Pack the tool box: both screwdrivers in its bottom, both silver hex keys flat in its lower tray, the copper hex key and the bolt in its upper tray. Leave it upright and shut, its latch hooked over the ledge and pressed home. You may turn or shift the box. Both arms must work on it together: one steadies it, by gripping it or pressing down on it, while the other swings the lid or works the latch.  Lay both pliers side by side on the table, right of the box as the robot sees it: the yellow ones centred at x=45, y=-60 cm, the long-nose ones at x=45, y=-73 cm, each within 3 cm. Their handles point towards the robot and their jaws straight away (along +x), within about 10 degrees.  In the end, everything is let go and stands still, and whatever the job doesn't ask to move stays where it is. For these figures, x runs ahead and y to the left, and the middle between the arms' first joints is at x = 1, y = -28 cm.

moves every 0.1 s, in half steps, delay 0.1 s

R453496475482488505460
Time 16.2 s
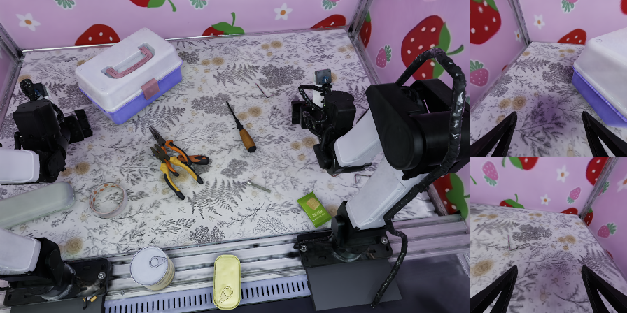C560 R552653385499531595599486506093 L388655367464547580593507537092

R406492451462476508460
R367484431447466510475
R360494423437464510500
R369534411422468500500
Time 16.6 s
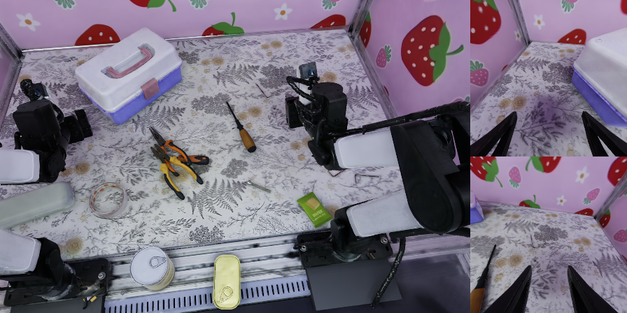C560 R536645380484539590597491521052 L388655367464547580593507537092

R376560397412468493500
R379556390415470486500
R381546393419472481500
R381542393423476476500
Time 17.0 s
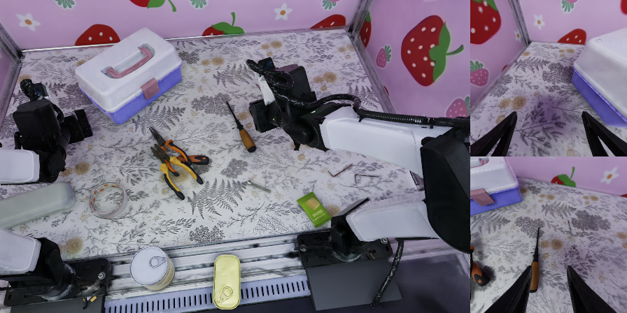C560 R509647367467570563589502545051 L388655367464547580593507537092

R384538394427478471500
R388534393432480465500
R391530394437482462500
R394530395441486457500
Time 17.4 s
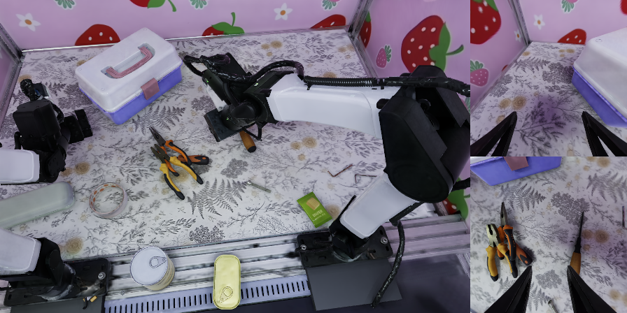C560 R487649356469587537583505556051 L388655367464547580593507537092

R400532396444488450500
R406532394448492445500
R413532394450492442500
R465526416462498453500
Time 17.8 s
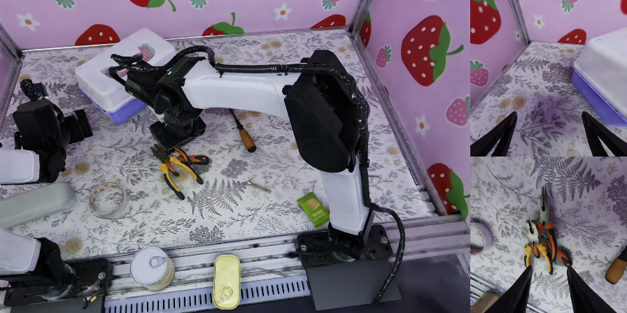C560 R458653343485598512577504564051 L388655367464547580593507537092

R518516439473502462500
R558506458481504470500
R549498480487506480500
R533496488491504487500
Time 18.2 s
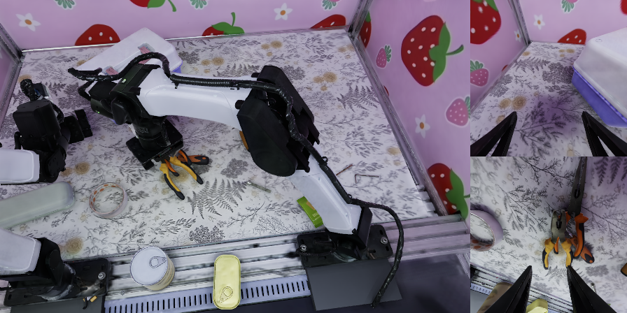C560 R457656336497600503576501565051 L388655367464547580593507537092

R525494491494502490500
R518494491496502493500
R510496494
R507498496
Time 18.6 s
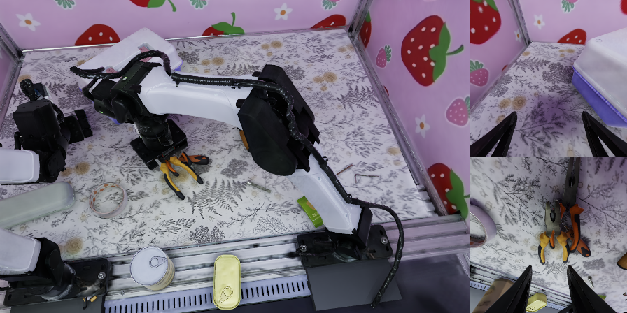C560 R460656335501600501577499564051 L388655367464547580593507537092

hold
hold
hold
hold
R496518476500500500480
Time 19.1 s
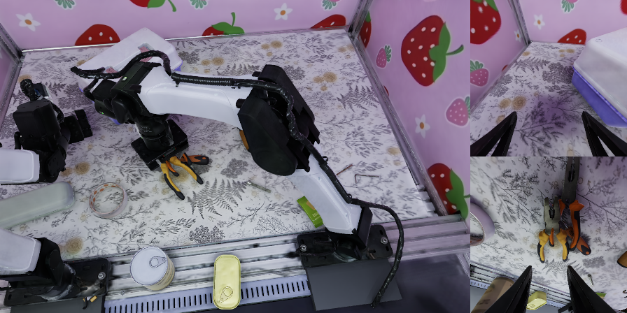C560 R460656335501600500577499563051 L388655367464547580593507537092

R495538451500500500480
R495558456500500500488
R488564467
R480552491504500509500
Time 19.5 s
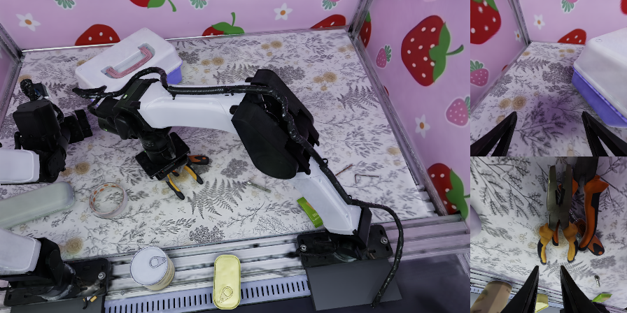C560 R462664329505600498577497564031 L388655367464547580593507537092

R482548502504500509500
R483544504504500507500
R488546503
R491538501
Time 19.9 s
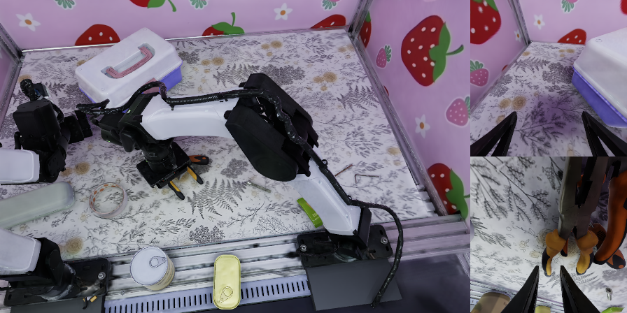C560 R460669329501600500577499563031 L388655367464547580593507537092

R497534499
R499528498
R503528498
R505528497
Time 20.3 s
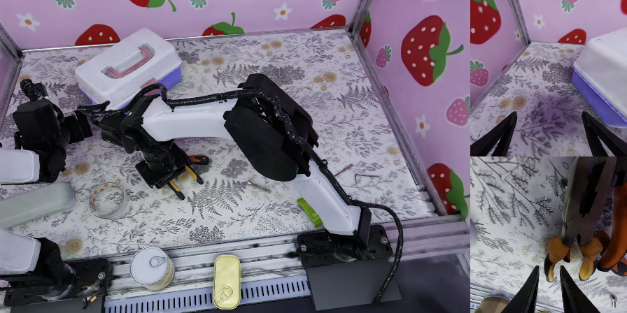C560 R459669329499600501578500563031 L388655367464547580593507537092

R505528497
R505524497
R504516500
R502506499
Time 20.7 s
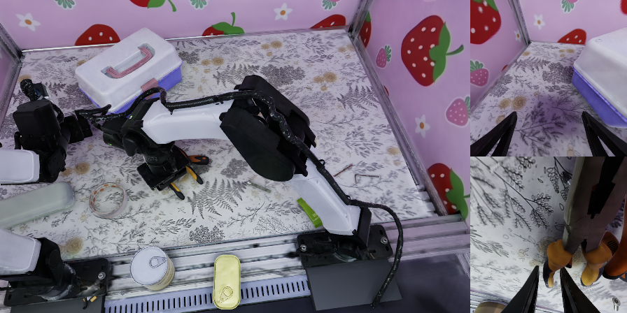C560 R460673329501600500578499563031 L388655367464547580593507537092

hold
hold
hold
R500500500500500500470
R500498500500500500470
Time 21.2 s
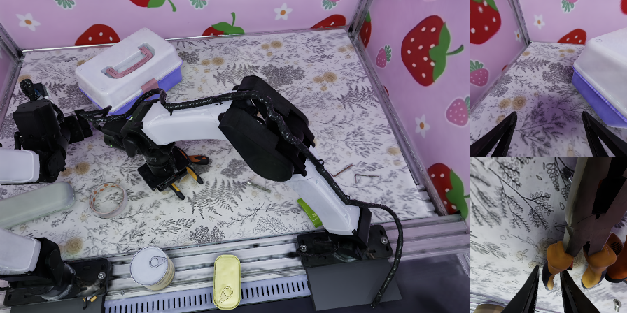C560 R460673329501600500578499563014 L388655367464547580593507537092

R500500500500500500487
R500498500500500500487
R500498500500500500487
R496472498
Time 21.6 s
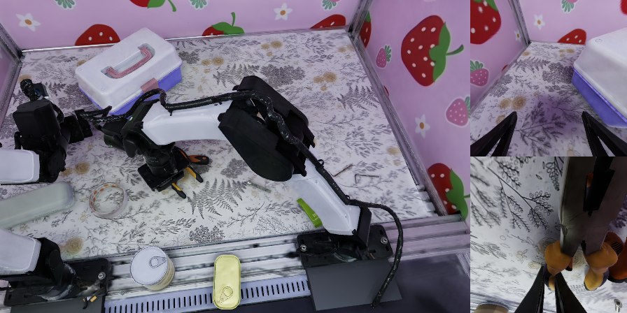C560 R460673329501600500578499563014 L388655367464547580593507537092

R493446493
R504412502
R516388514501504502490
R563400545501510502490
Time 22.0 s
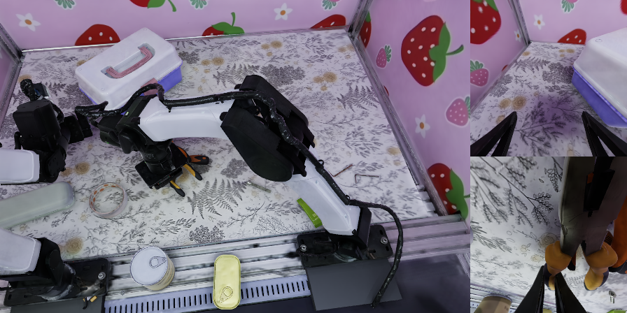C560 R460668329503600499578498563014 L388655367464547580593507537092

R603410574503518505490
R634424601504524507490
R640440610504526507490
R631456604506522506490
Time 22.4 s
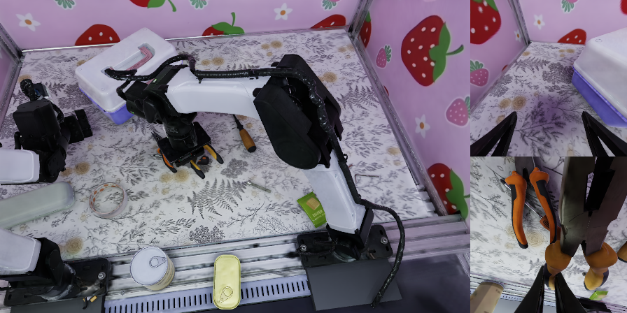C560 R479659342504600497586498550014 L388655367464547580593507537092

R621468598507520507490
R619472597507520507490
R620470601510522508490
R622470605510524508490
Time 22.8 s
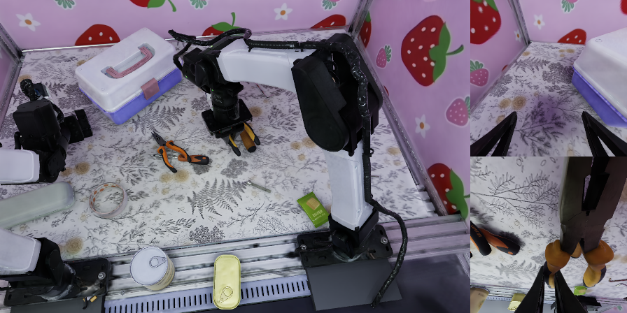C560 R501659358504600496594498535000 L388655367464547580593507537092

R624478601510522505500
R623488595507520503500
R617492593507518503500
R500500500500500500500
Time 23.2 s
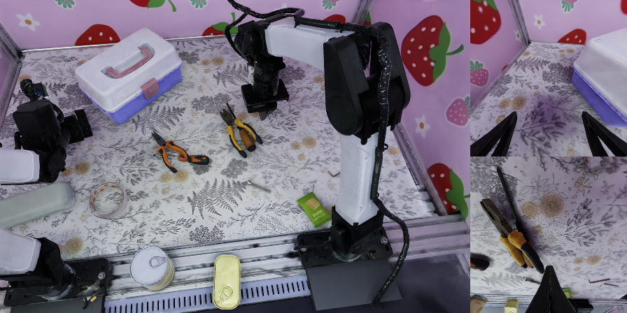C560 R522658373501600497598499518000 L388655367464547580593507537092

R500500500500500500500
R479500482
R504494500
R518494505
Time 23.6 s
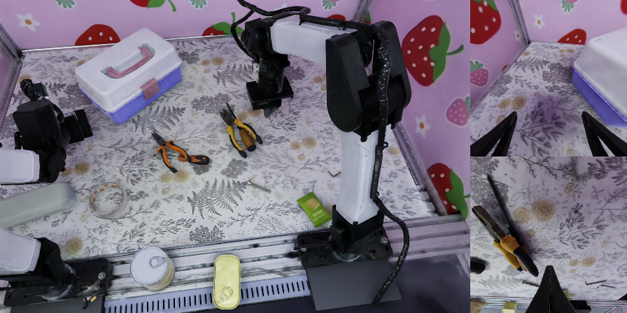C560 R522659373502600497598499519000 L388655367464547580593507537092

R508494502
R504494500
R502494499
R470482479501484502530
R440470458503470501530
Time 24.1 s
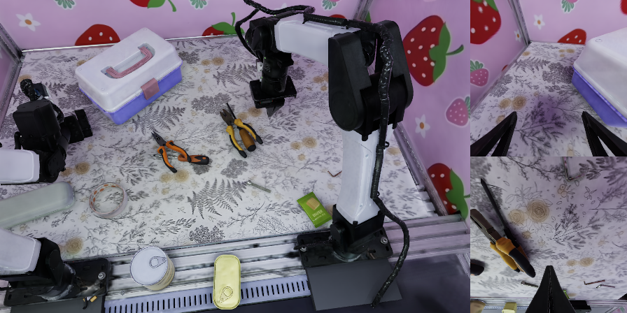C560 R522659373502600497598499518009 L388655367464547580593507537092

R412466440504456502521
R396464431505448504500
R400478434505448504500
R407492436505448504500
